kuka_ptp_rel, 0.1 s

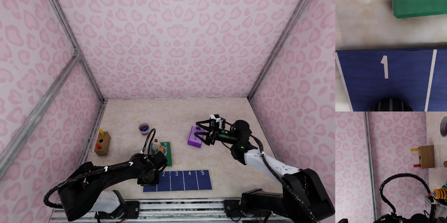R joints 15 74 33 38 -55 90, 293 -82 258, 34 94 -4, -7 -2 -100, 80. L joints -50 79 35 -46 0 -49, 121 158 23, 0 0 -100, -2 -100 0, 28. Camera -115 61 884, 64 0 -77, -1 -100 -1

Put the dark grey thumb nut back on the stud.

R: GRIP(80.2)
L: PTP_REL {A1 -0.07, A2 -0.35, A3 0.34, A4 -0.74, A5 -0.08, A6 -0.07}
L: GRIP(22.6)
